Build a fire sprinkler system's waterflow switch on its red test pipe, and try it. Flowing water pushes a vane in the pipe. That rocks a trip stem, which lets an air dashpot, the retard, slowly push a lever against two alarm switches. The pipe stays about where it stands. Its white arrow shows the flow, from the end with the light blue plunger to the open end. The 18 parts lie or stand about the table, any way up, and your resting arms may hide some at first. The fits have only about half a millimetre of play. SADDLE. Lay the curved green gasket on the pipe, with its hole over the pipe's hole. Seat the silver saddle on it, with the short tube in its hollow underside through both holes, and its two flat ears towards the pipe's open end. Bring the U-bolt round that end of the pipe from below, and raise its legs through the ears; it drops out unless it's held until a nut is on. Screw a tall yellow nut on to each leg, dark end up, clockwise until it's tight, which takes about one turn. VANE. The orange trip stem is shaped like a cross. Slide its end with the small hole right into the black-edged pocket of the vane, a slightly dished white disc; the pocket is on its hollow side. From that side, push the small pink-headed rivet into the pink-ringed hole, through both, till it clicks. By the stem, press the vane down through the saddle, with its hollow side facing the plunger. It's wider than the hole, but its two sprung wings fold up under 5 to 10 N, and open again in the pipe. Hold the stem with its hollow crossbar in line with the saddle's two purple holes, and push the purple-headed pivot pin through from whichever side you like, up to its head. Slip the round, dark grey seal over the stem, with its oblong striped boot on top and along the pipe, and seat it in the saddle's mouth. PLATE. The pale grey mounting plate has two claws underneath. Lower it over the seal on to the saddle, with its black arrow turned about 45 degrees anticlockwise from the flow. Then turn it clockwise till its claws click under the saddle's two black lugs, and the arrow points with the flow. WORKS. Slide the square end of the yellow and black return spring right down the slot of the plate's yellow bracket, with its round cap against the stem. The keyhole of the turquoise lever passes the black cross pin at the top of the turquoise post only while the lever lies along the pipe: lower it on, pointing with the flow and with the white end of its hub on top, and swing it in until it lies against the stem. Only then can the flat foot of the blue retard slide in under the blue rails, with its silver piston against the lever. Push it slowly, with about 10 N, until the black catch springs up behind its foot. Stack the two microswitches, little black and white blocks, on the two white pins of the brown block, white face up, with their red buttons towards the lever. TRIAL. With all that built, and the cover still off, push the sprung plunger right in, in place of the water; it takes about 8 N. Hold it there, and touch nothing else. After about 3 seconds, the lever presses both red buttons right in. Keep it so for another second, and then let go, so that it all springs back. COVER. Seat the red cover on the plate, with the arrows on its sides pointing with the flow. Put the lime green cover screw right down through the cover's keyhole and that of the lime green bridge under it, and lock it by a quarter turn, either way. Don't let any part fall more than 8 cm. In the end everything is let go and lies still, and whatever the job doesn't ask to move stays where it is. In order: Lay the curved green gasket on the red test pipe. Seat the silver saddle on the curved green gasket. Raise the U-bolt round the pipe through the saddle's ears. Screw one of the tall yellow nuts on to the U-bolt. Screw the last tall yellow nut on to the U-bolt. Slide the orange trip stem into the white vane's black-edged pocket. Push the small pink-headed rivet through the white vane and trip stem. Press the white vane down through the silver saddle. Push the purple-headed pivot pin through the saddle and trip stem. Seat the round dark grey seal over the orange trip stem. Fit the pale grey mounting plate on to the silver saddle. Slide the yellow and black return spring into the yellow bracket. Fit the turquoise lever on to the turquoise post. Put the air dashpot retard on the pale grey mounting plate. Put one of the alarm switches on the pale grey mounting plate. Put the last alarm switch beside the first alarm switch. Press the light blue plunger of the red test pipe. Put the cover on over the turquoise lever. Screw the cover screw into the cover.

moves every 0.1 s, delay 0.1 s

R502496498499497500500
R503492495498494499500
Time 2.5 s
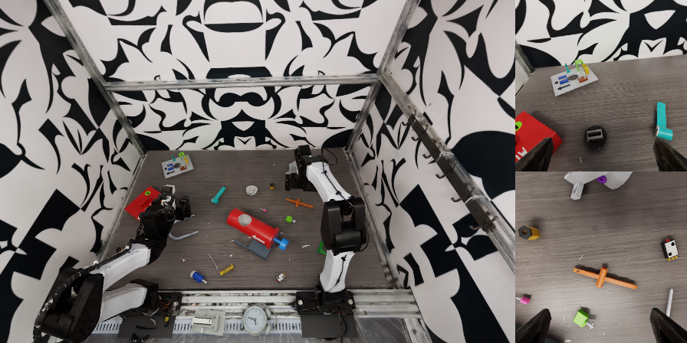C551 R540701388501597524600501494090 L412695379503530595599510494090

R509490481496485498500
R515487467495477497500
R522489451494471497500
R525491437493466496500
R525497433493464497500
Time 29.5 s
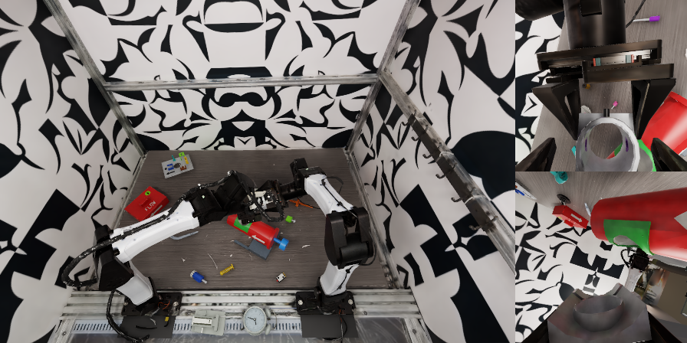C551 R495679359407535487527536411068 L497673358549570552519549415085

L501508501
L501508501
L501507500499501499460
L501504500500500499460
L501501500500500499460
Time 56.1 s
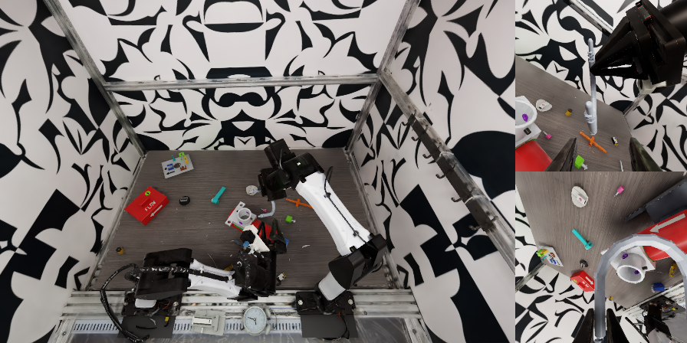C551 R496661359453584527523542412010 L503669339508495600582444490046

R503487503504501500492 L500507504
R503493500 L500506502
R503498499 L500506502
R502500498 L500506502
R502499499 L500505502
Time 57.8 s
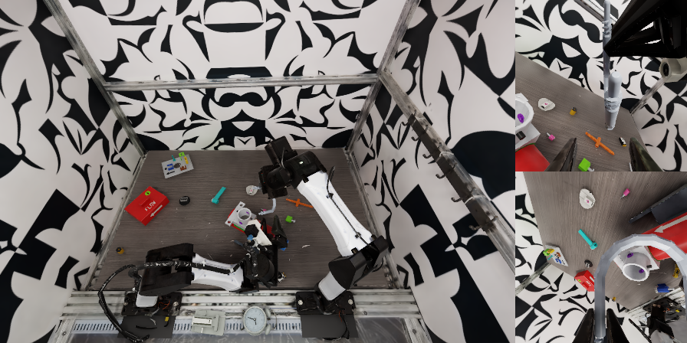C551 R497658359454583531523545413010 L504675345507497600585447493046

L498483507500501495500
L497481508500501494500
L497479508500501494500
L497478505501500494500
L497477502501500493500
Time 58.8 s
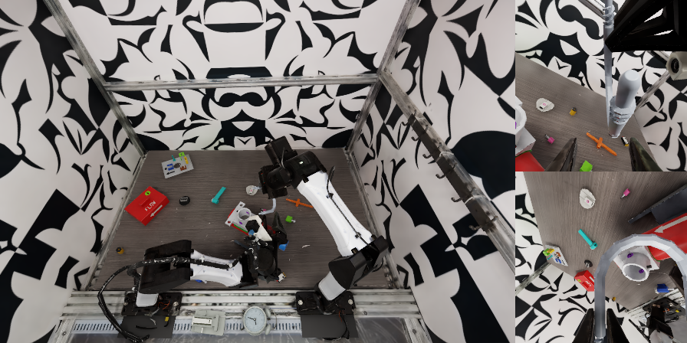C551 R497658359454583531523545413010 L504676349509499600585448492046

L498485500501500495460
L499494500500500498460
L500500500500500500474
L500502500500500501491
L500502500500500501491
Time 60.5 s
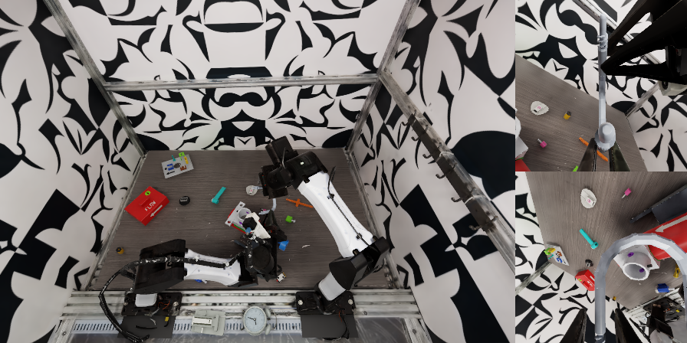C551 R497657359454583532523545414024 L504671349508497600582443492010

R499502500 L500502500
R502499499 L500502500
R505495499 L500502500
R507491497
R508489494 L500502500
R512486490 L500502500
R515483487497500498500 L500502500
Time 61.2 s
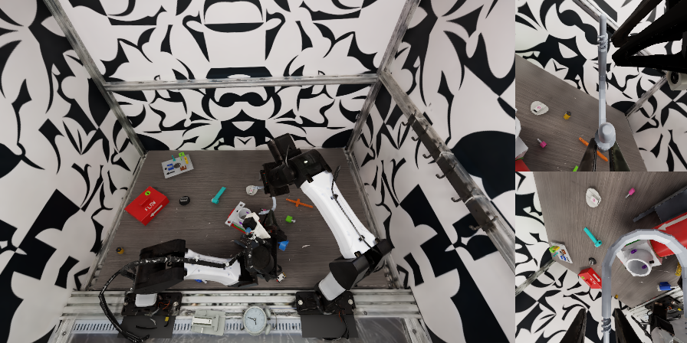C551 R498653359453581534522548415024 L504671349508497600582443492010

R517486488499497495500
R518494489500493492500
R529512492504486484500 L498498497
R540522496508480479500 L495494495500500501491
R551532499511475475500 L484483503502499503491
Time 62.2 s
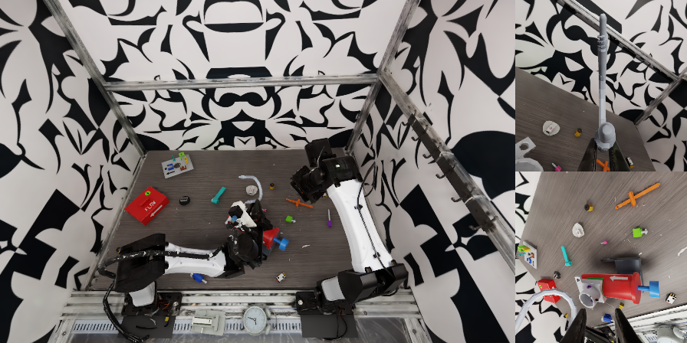C551 R528659357469589534566546440024 L489663358506495600586449492010

R552539510509463473500 L455498535502512525491
R551538510508462473500 L459513531500515529491
R546535509506463474500 L466531521496519531491
R540531509505463476500 L472543513493521531491
R526521507503469481500 L481553501489523528491
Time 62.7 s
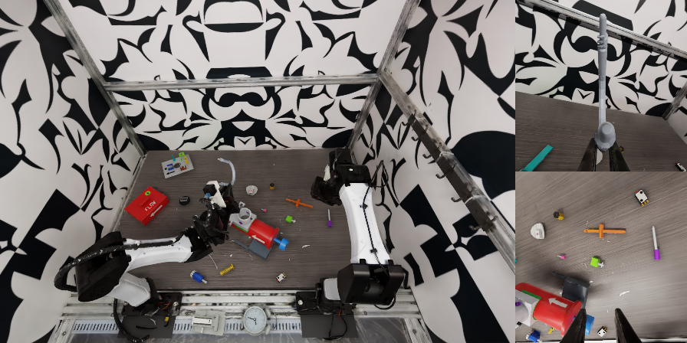C551 R549673360483593532594525475024 L466668373515500599596475486010

R516516505501475485500 L486558493487523525491
R507513503499484490500 L491560485486522520491
R504513501497491494500 L493560481485521517491
R502513500496495497500 L495559475484520514491
R501513499496498499500 L496555472484519512491
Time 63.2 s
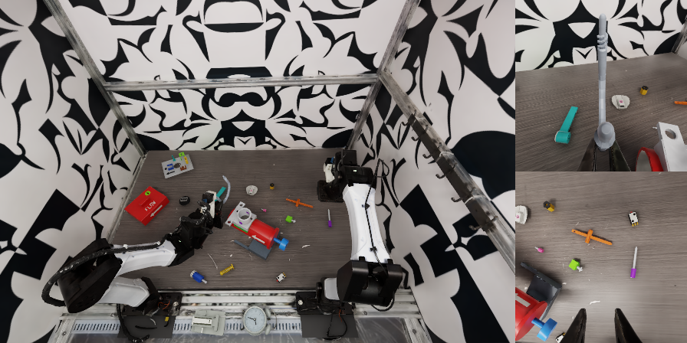C551 R555674362489593534599511499024 L457696370533529590594499466010

R501513499496499499500 L501548469485517509491
R501513499496499499500 L506542468487515507491
R501511499496500500500 L511527475492510504491
R501507500 L513516482496507502491
R500503500 L512505491499504500491
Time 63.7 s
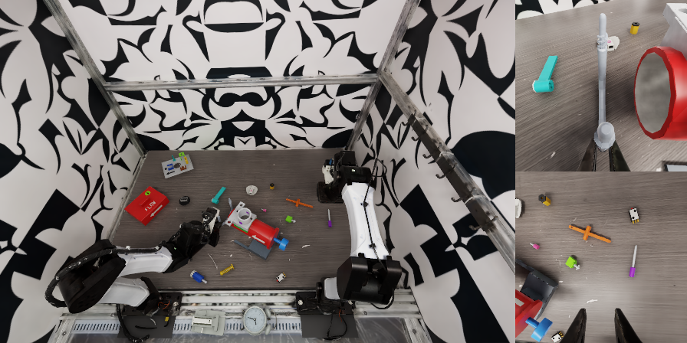C551 R555677361490594531599510501024 L456717358543552574586501450010

L507499497
L504499499
L503499499
L503499499
L503499499
L502499500
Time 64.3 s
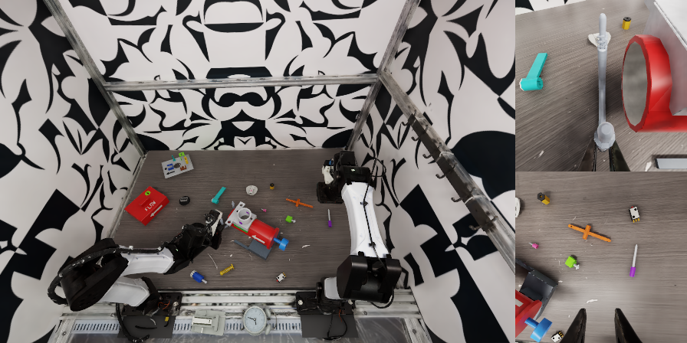C551 R555678362490595531599510501024 L458718357545552573585501447010

hold
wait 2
L502499499
L505499498
L507499496
L506499497
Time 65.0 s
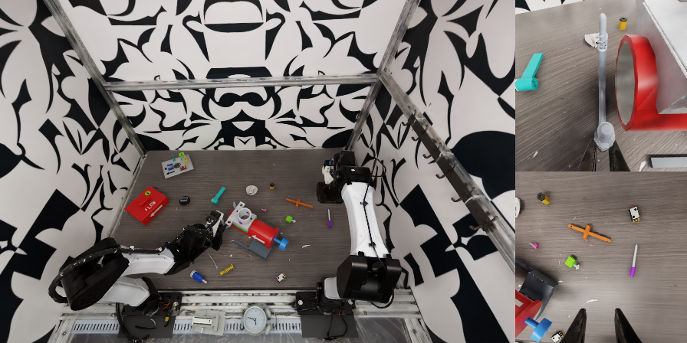C551 R555678362490595531599510501024 L460718356546552572584500446010

L504499499
L501499501
L500499502
L500499502
L500499502
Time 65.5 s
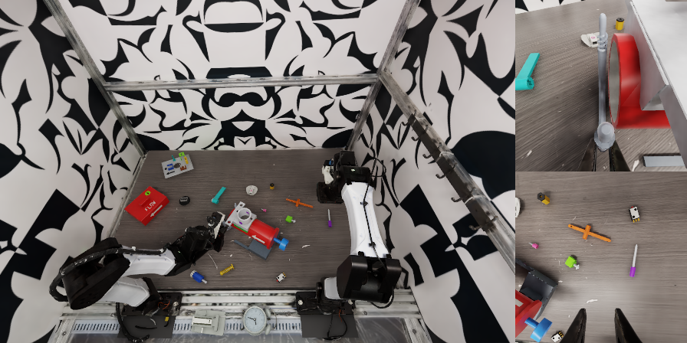C551 R555678362490595531599510501024 L461718355546551572584500446010

L500499502
L500499502
L500499502
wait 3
L501499500
L503499499
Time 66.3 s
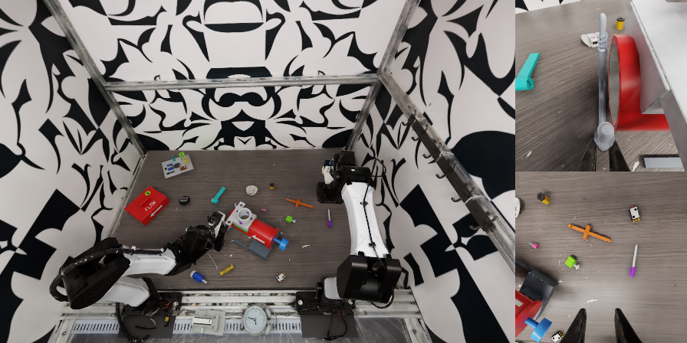C551 R555678362490595531599510501024 L461718355545552572585500447010

L506499497
L507499496
L508499496
L507499496
L508499496
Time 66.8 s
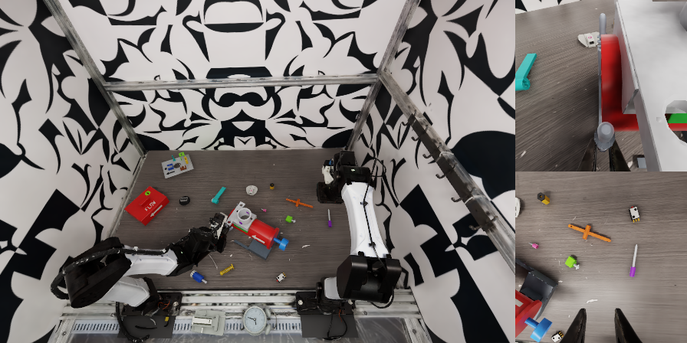C551 R555678362490595531599510501024 L463718354545552573585501447010

L508499496
L508499496
L507499496
L507499496
L506499497
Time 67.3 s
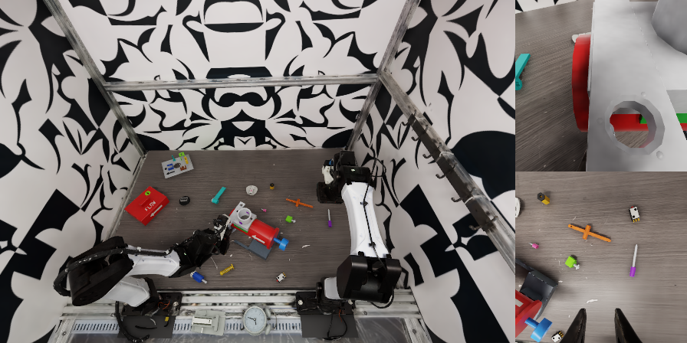C551 R555678362490595531599510501024 L466718352545552573585501447010

L504499498
L502499499
hold
hold
hold
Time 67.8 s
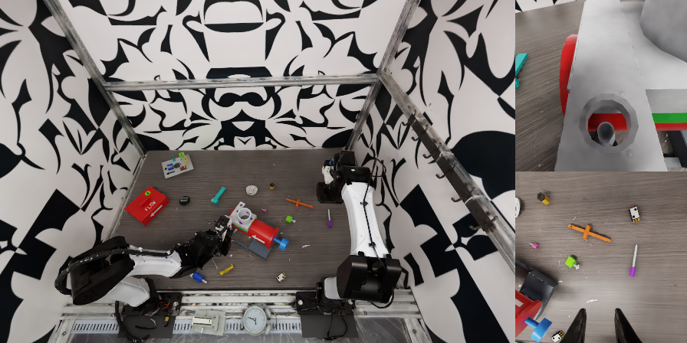C551 R555678362490595531599510501024 L468718351545552573585501447010

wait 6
L501498501
L501497500
L501496500
L501495500
L500494500
L500493500
L500490500
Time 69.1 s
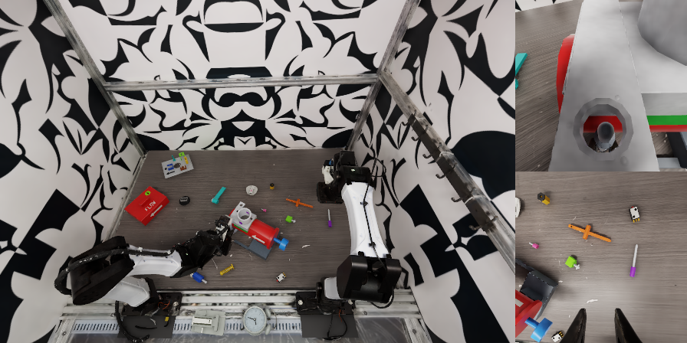C551 R555678362490595531599511501024 L468718351544553573585501447010

L499488500
L500486500
L500484501
L501483501
L501483501
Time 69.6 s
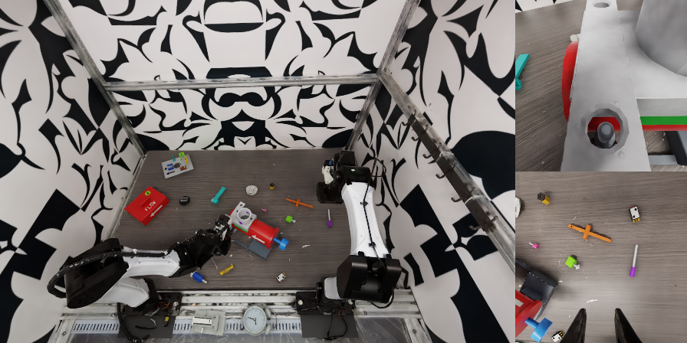C551 R555678362490595531599511501024 L467716351544553572585502447010

L501483501
L500484501
L500485501
L500486501
L501487501
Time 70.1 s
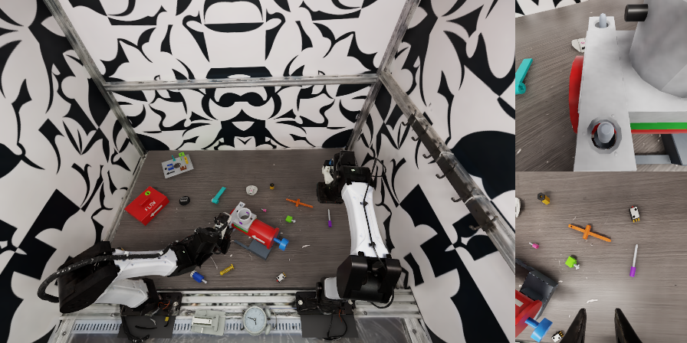C551 R555678362490595531599511501024 L467713351544553572585502447010

L501487501
L501487501502499498491
L501486501502499497491
L501485501502499497491
L501484501502500497491
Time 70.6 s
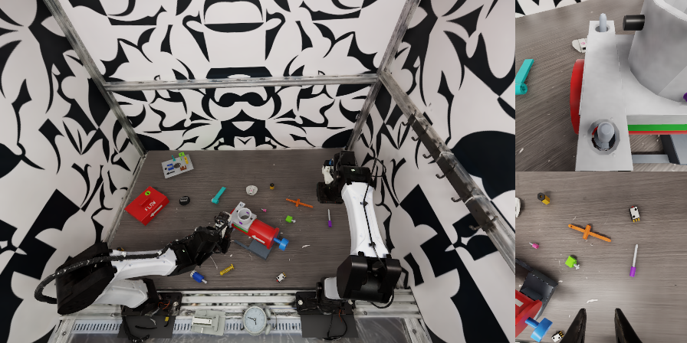C551 R555678361490595531599511501024 L467712351543554572585502447010

L500484501503500497491
L501486501503500497491
L501489501502500497491
L500491501
L501491501
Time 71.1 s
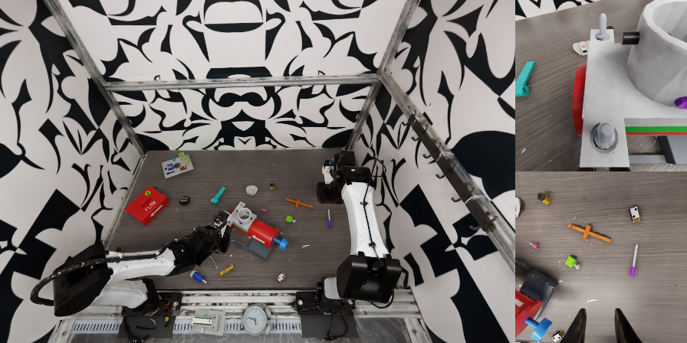C551 R555678361490595531599511501024 L468710351544554572585501447010

L501491501
L500494501
L500497501
hold
hold
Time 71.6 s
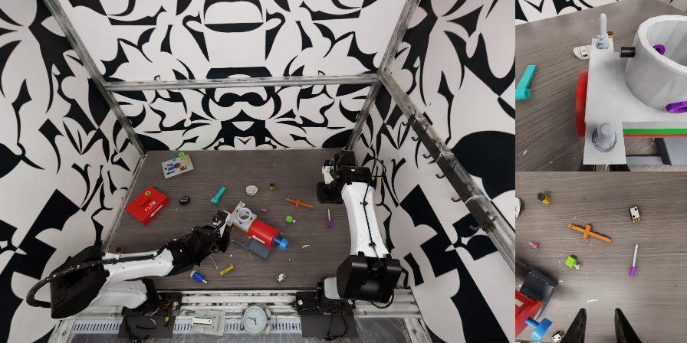C551 R555678361490595531599511501024 L468708351545552573585500447010

hold
R498497502500497499500
R496494504500493499500
R487498515500486498500
R478502527501480497500
R479506526500482497500
R478511529500482497509
R478511532502482497509
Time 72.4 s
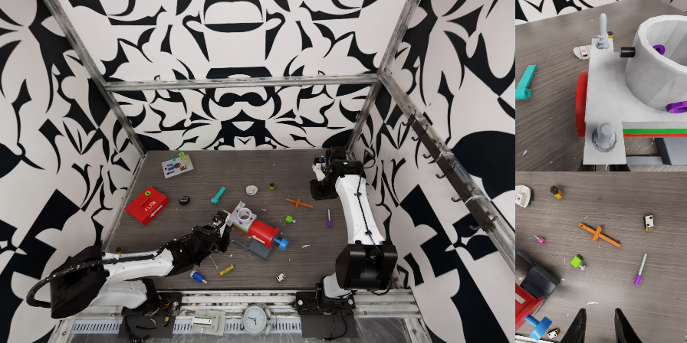C551 R549679366487596526598509515026 L468708351545552573585500447010

R475512537504481497506
R473517539504480497505
R473518539504481498505
R473518540504482498500
R472518540504482498505
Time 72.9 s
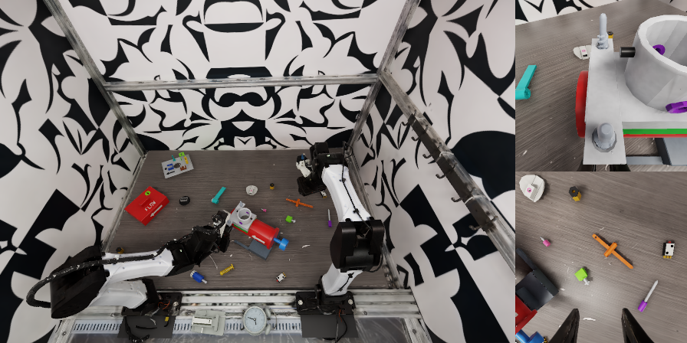C551 R540687377484596522593507536037 L468708351545552573585500447010

R472520539504482498505
R473520538504482498500
R473522537503482498500
R472523537503481498500
R472523536503481498500
